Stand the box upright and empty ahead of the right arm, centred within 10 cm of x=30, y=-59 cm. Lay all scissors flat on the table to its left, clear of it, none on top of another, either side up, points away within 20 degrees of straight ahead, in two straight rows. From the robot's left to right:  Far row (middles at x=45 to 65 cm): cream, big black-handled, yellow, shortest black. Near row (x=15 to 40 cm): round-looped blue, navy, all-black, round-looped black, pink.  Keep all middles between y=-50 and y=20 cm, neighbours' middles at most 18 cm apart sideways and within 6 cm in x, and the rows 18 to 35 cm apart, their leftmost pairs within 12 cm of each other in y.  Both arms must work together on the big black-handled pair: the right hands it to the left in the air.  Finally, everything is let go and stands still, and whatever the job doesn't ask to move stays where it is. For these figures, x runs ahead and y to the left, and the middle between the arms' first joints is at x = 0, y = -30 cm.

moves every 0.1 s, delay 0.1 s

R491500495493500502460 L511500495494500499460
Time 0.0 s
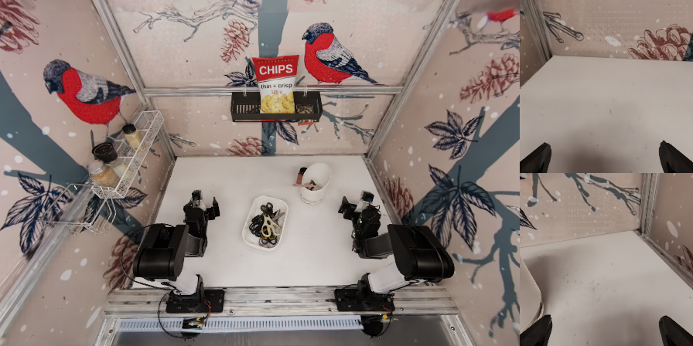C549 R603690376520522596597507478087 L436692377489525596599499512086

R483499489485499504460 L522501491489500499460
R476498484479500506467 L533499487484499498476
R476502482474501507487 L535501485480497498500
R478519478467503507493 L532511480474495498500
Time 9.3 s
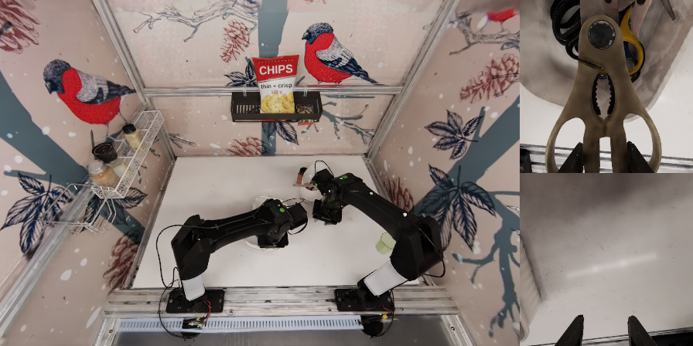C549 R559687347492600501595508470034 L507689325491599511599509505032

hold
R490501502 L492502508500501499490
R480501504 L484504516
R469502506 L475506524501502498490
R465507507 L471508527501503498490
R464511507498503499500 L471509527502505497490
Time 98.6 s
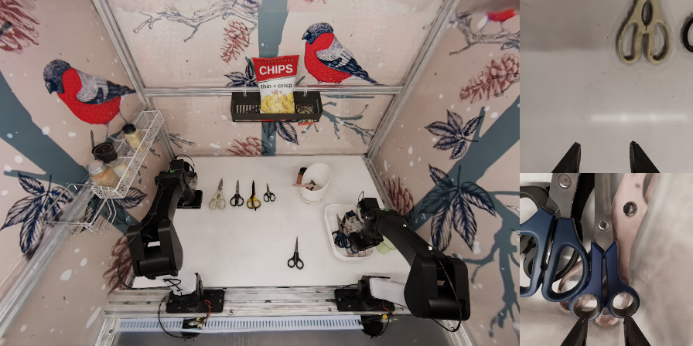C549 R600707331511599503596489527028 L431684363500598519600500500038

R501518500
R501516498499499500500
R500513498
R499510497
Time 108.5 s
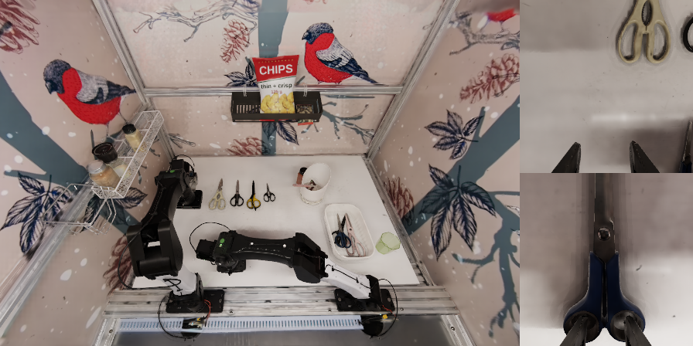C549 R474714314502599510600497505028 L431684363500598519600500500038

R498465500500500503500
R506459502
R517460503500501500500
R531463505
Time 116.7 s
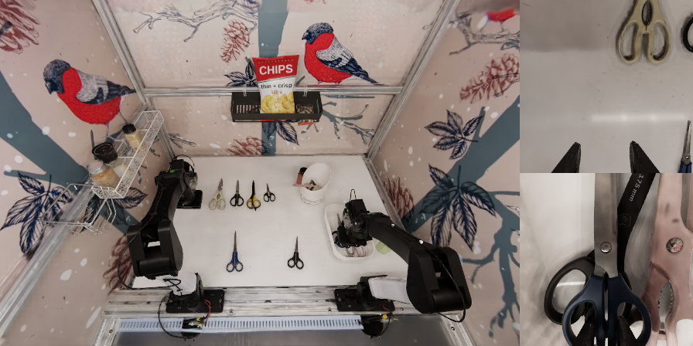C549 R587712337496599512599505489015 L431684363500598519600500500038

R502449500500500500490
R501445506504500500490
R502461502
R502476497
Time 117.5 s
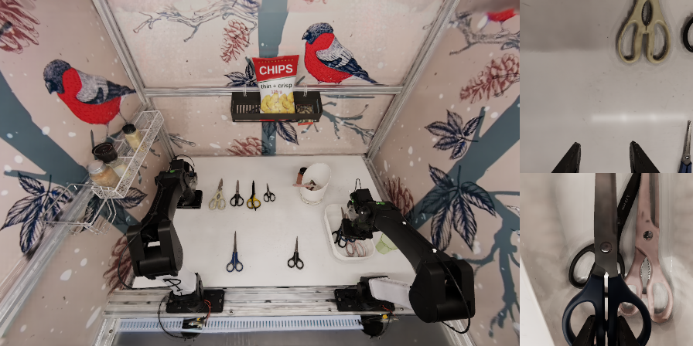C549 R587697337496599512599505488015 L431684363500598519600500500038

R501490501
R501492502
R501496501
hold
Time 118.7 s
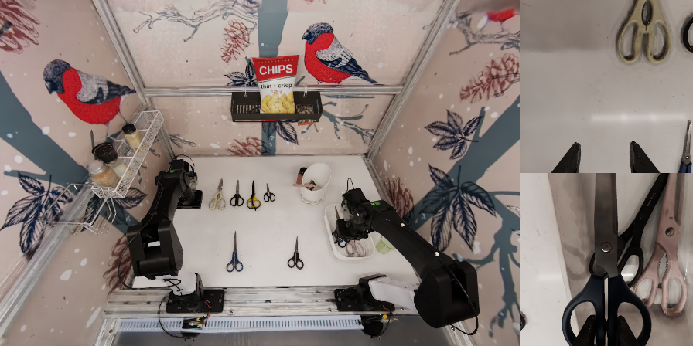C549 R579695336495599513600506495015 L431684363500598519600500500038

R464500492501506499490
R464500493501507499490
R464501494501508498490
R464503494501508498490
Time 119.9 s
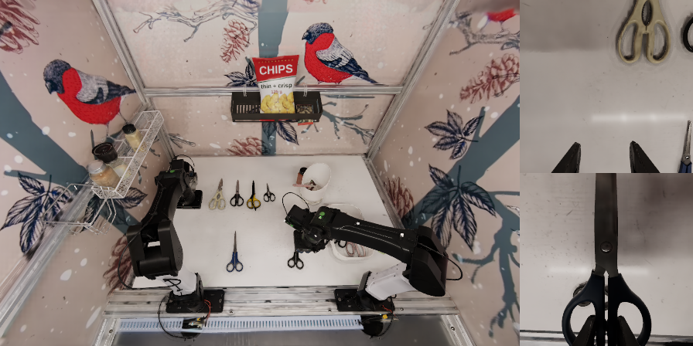C549 R539694325496599512600505500015 L431684363500598519600500500038

R461508496503505498490
R461509496503505499490
R462509496503504499490
R462510496503504499490
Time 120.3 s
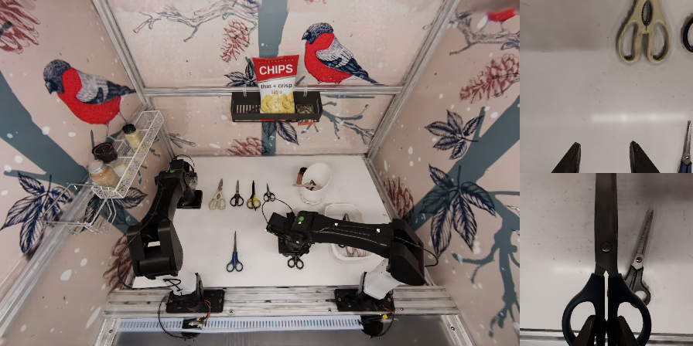C549 R525696322496599513600504500015 L431684363500598519600500500038

R461510496503504498490
R462511495503504498490
R463511494503503497490
R465512493503503496490
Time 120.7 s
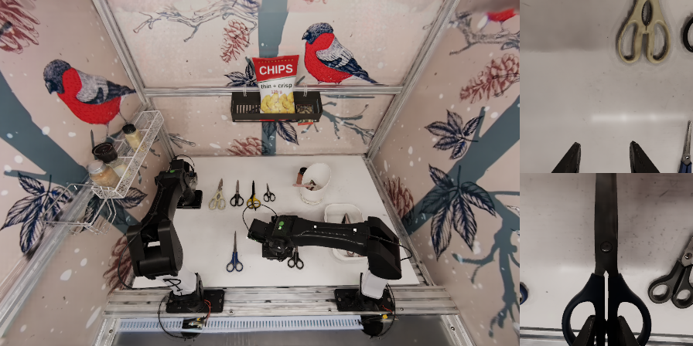C549 R510697320495599513600505501015 L431684363500598519600500500038

R466512493503503496490
R471519494502503495490
R477524495502503495490
R488523497502503494490
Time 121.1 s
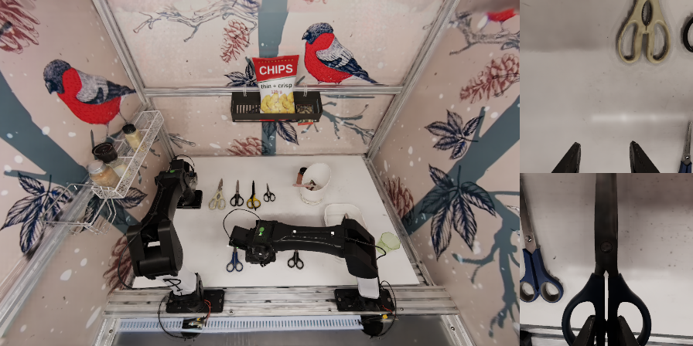C549 R496699317494599514600506502015 L431684363500598519600500500038

R496525499502503495490
R500524500503503496490
R500525502503503497490
R501527501503502497490
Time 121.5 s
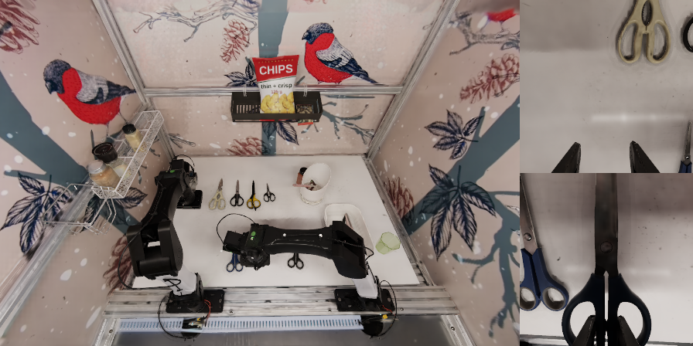C549 R493704316495599514600505502015 L431684363500598519600500500038

R503526501502502496490
R505525500502502495490
R505523501502502496490
R506524501502502496490
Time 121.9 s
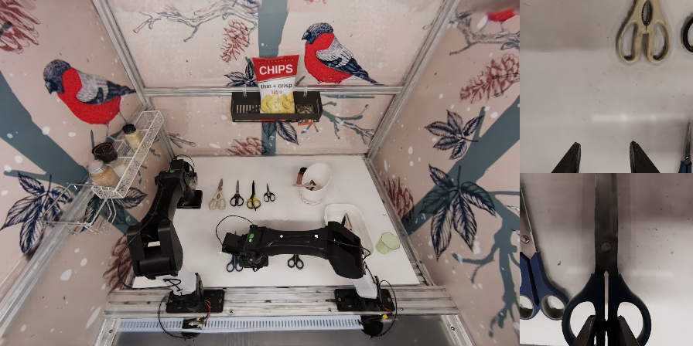C549 R492707316495599514600505502015 L431684363500598519600500500038

R507524500502502496490
R507524500502502495490
R508524500502502495490
R508521500502502495490
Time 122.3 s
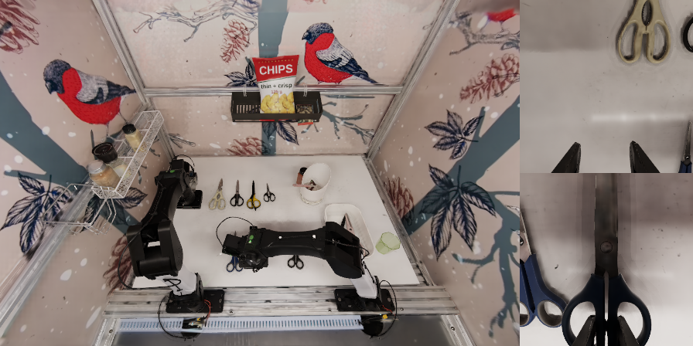C549 R492710316495599514600505502015 L431684363500598519600500500038

R508519500502502495490
R508516500502502496490
R508516500502502496490
R508516500502502495490
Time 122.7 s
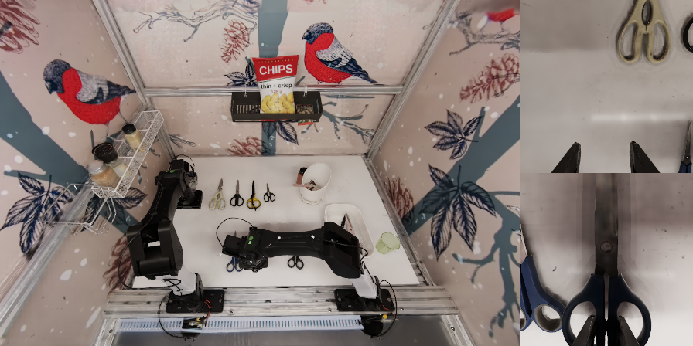C549 R492711316495599514600505502015 L431684363500598519600500500038

R508515500502502495490
R507513500502502496514
R506509500501502497509
R503503501501501499507
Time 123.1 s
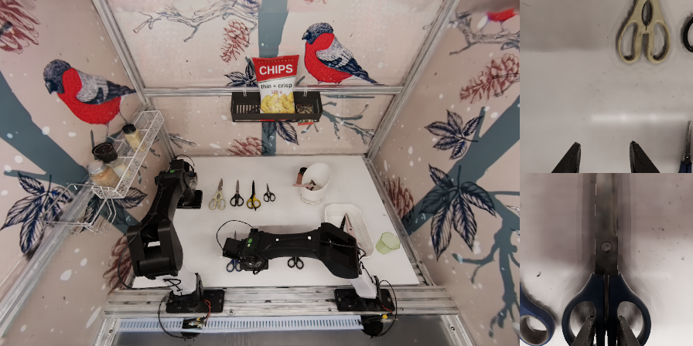C549 R493714316498599515600502501021 L431684363500598519600500500038

hold
hold
hold
hold
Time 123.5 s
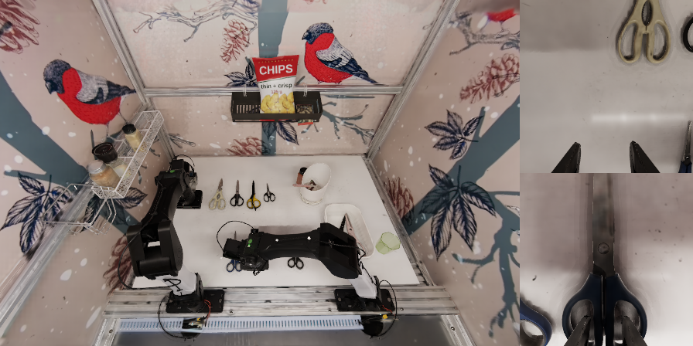C549 R494715316499599516600501500024 L431684363500598519600500500038

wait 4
R500495499
R500490499
R500479499
R499468499
R503457499499500500500
R509450500
R525455501498501501512
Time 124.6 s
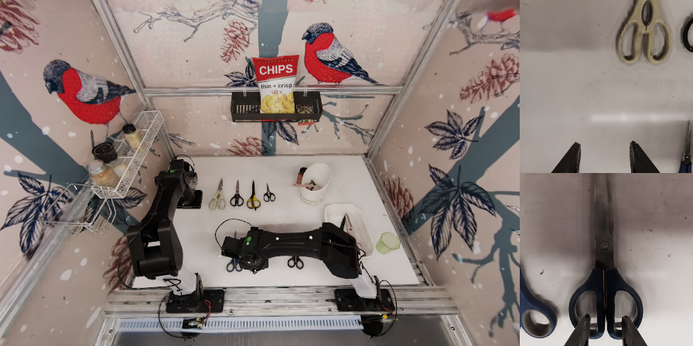C549 R494710316501599516600499500024 L431684363500598519600500500038

R536460504498501501512
R544470504497500501506
R547481506496500500500
R546487505496499500500
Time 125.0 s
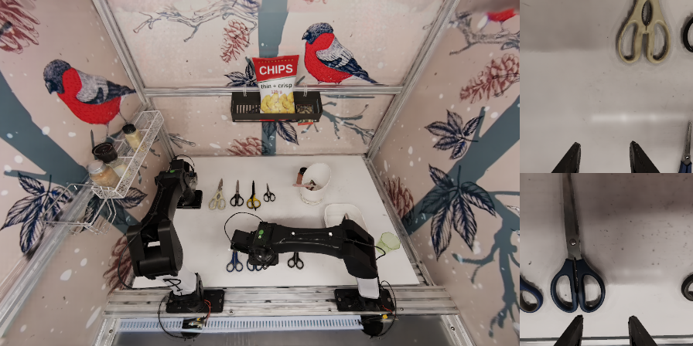C549 R504701317502599515600499498035 L431684363500598519600500500038

R543488505496498501500
R539486505496498503500
R537485506497498504500
R536486506497498504500
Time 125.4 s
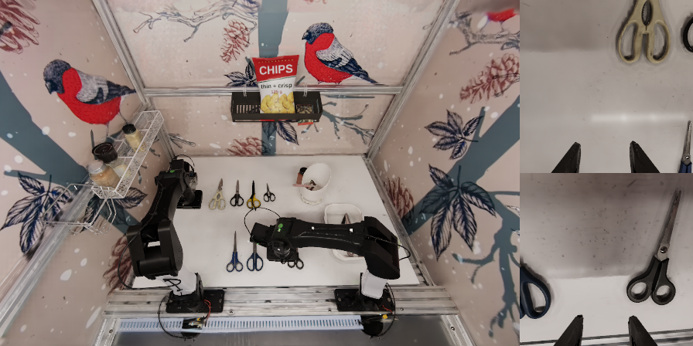C549 R520700319506599512600495496035 L431684363500598519600500500038

R537487505497497504500
R538489505497497504500
R539489505497497504500
R538489505497497503500
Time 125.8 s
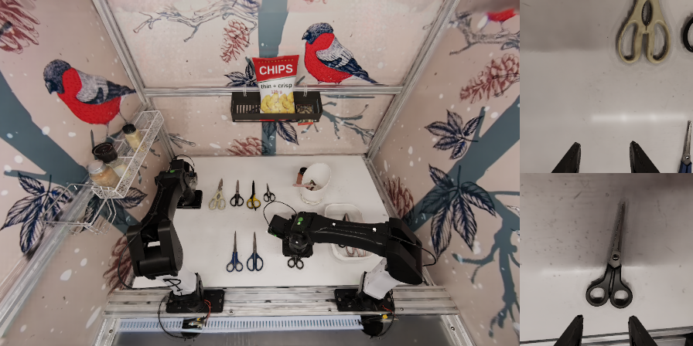C549 R534698322506599510600495494035 L431684363500598519600500500038

R538489504497497503500
R540491503497496502500
R542491501496496501500
R543491501496496501500
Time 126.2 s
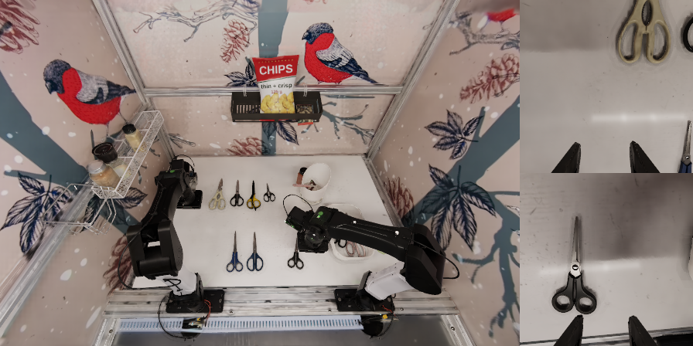C549 R548697325505600508600496492035 L431684363500598519600500500038

R542492501496495501500
R543492500496495501500
R542493499496494501500
R541493499496494501500
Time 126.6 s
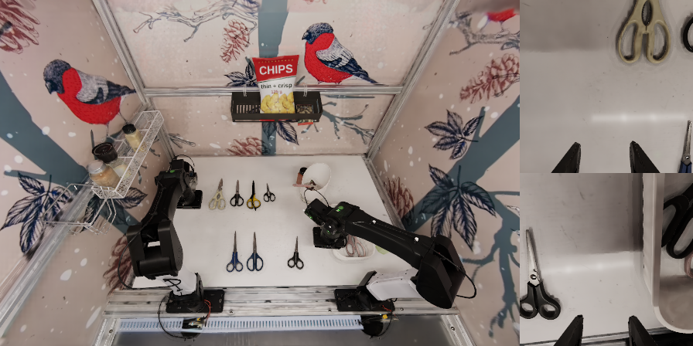C549 R562696328505600506599495490035 L431684363500598519600500500038

R541493499496494501500
R540493499496493501500
R540493500496493501500
R539493499496493502500
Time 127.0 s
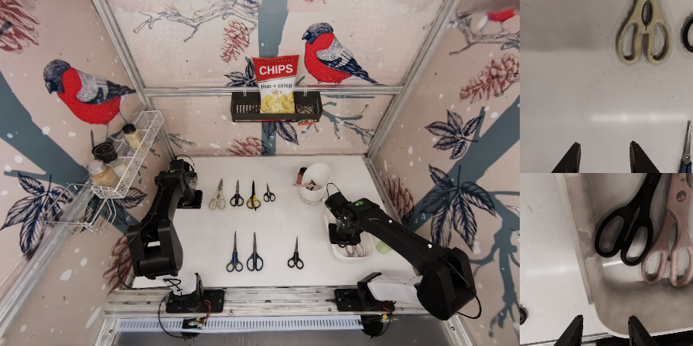C549 R577694330507600503599493489035 L431684363500598519600500500038

R536494499497493502500
R524494498498492503500
R518495499499492503500
R515495500499493503500
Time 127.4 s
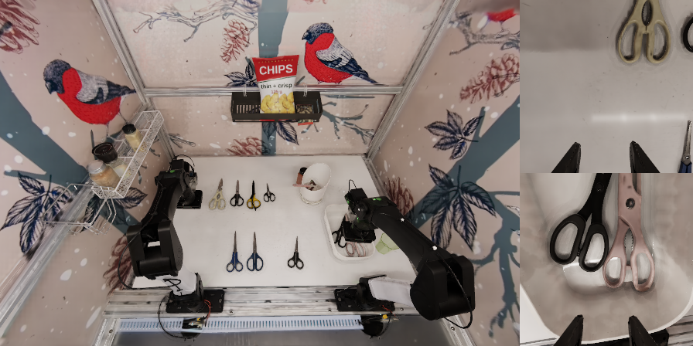C549 R589694331508600499599492489035 L431684363500598519600500500038

R514496500499494503500
R512496501500495503500
R509496501500495503500
R505498502500496503500
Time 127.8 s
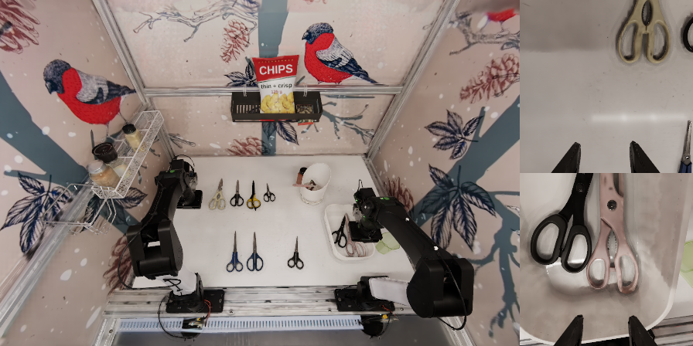C549 R595694331508600498599492491035 L431684363500598519600500500038

R502501502501496503500
R501503503501497503500
R501504503501497503500
R501505503501498503500
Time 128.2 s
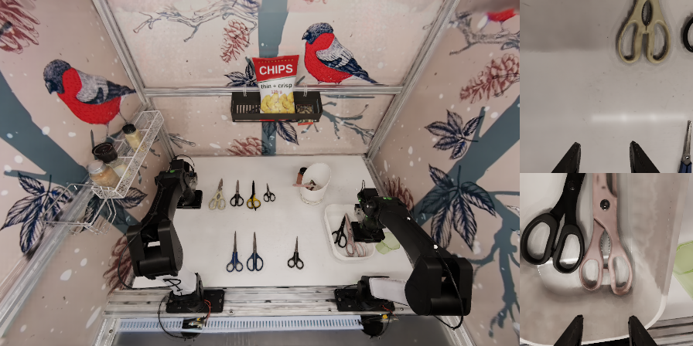C549 R597695331508600497599492493035 L431684363500598519600500500038

R500503503502498503500
R498501503502498503500
R497499503502498503500
R497498503502498503500
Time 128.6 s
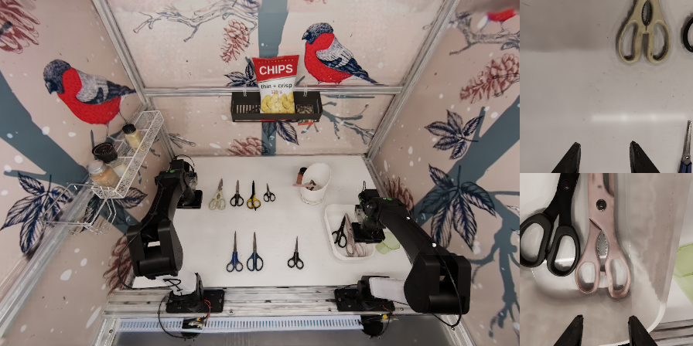C549 R598697331508600497599492493035 L431684363500598519600500500038

R497498502502499503500
R497498502502499503500
R497498502502499502500
R497498502
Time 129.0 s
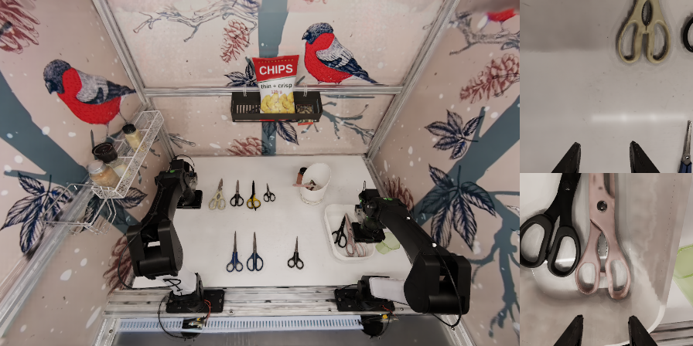C549 R598697331507600497600493494035 L431684363500598519600500500038

R498498501
R499498501
hold
hold
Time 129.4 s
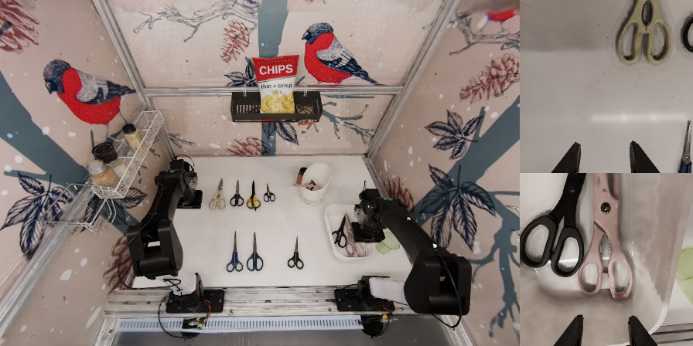C549 R597696331506600498600494495035 L431684363500598519600500500038

hold
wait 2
R501510504502500500500
R502520508504500500500
R502532507503500500500
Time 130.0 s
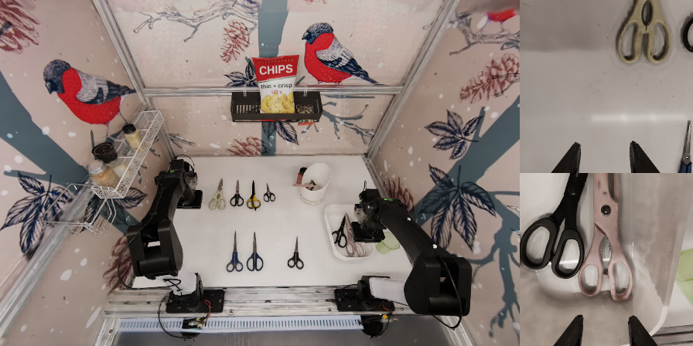C549 R597697332506600499600494495035 L431684363500598519600500500038

R502537507
R502535506
R502531505501500501500
R502524505
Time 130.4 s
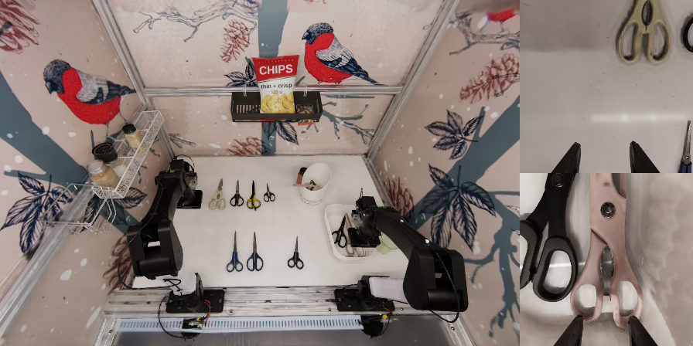C549 R598708331506600499600494495035 L431684363500598519600500500038

R501519504
R501515502500499501500
R501513500
R501509499
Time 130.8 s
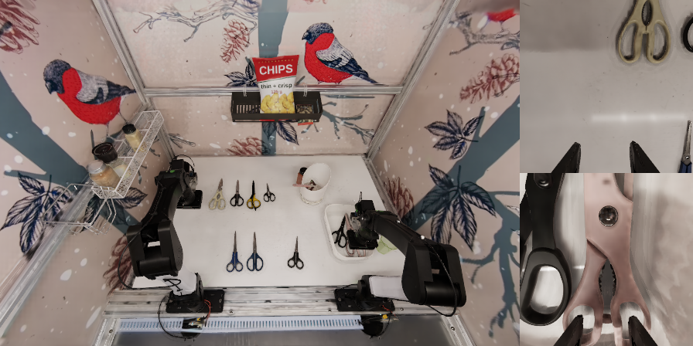C549 R598713332505600501600495495035 L431684363500598519600500500038

R500507498498500500500
R499505498
R500505498
R500504497
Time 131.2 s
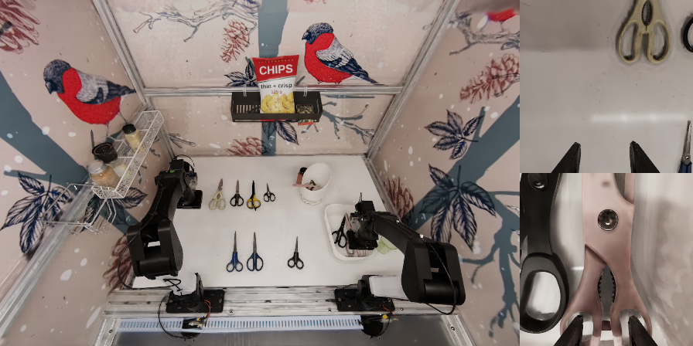C549 R598714332505600501600495495035 L431684363500598519600500500038

R500504497
R500503497498501500465
R500503498498501500465
R500502498499500500477
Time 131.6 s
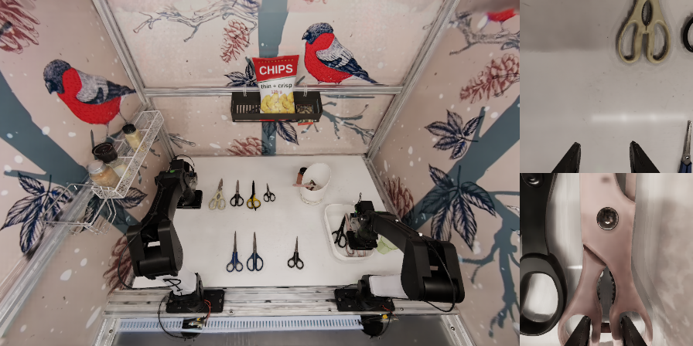C549 R598715332505600500600495495023 L431684363500598519600500500038

R500502498499500500477
R500502498499500500477
R500495495498500500490
R499488492496500500490
R499477492496500500490
R499466491496500500490
R499458494
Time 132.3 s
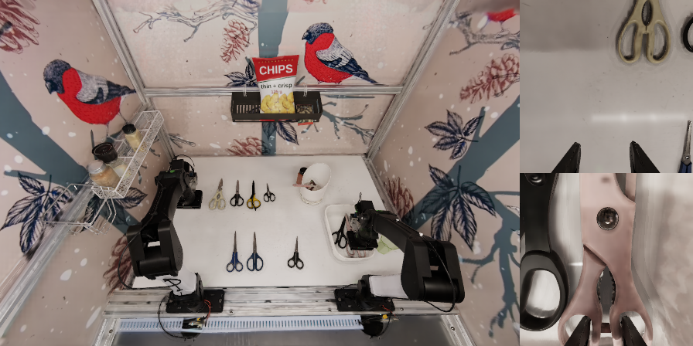C549 R598713330505600497600495495023 L431684363500598519600500500038

R499454497
R499454502502500500490
R499455505503500500490
R499467503503500500490
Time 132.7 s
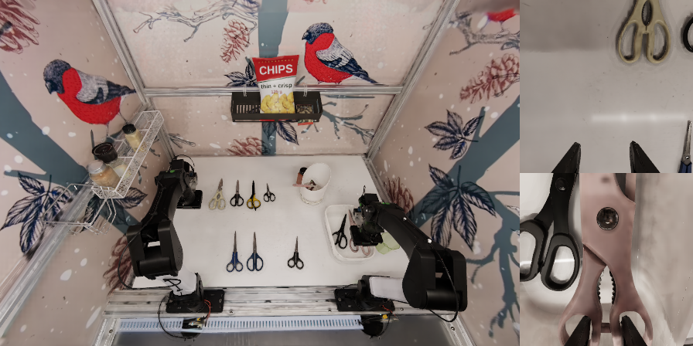C549 R598702331505600497600495495023 L431684363500598519600500500038

R498478500
R498486497
R499488499
R499488502503500500490
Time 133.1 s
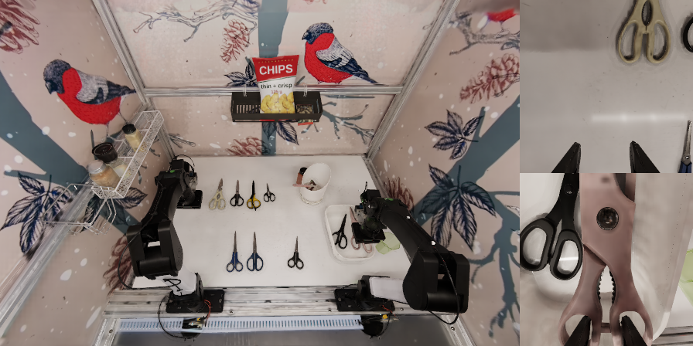C549 R598698331505600496600495495023 L431684363500598519600500500038

R499488503504500500490
R499489504504500500490
R500493503503500500490
R500497502
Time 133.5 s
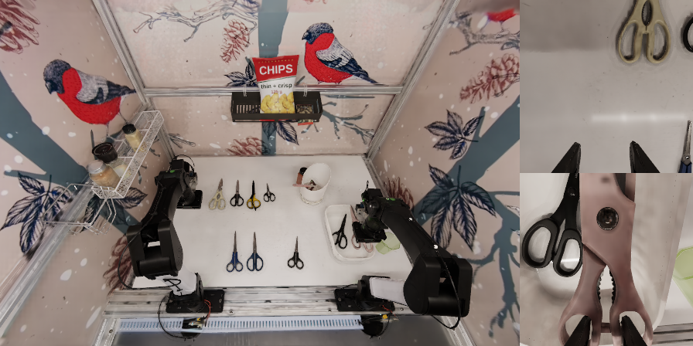C549 R598695331505600499600495495023 L431684363500598519600500500038

hold
hold
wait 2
R490497497
R481494493
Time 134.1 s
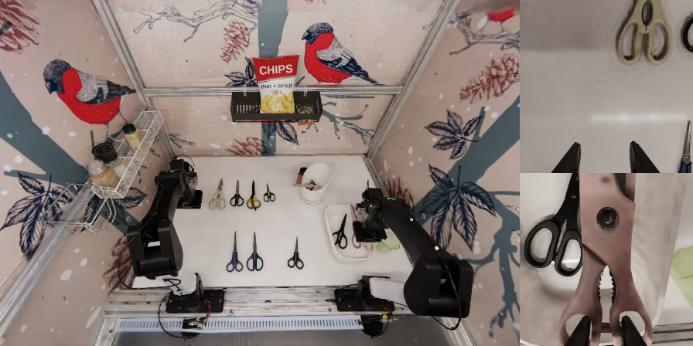C549 R598695331505600499600495495023 L431684363500598519600500500038

R471490489
R468488485
R466488484500504501490
R466489482499505501490
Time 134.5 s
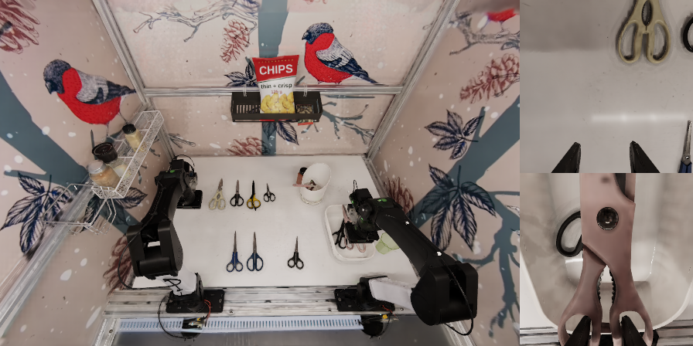C549 R588692329504600500600496500023 L431684363500598519600500500038

R466493482499505501490
R465497482499506501490
R466504482499506501490
R467508484500507501490
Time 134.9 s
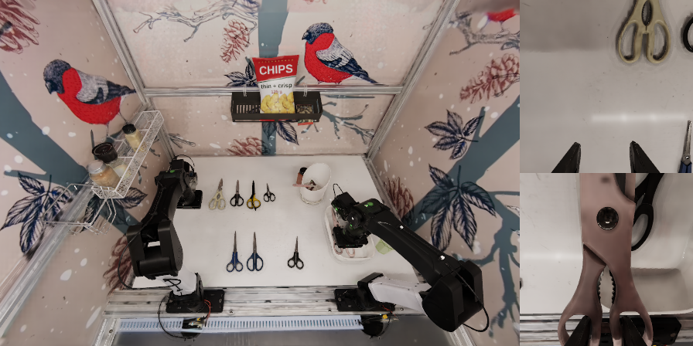C549 R575690324503600500600497502023 L431684363500598519600500500038

R467513485500507501490
R467518486500507500490
R469527488499506500490
R472532489499506500490
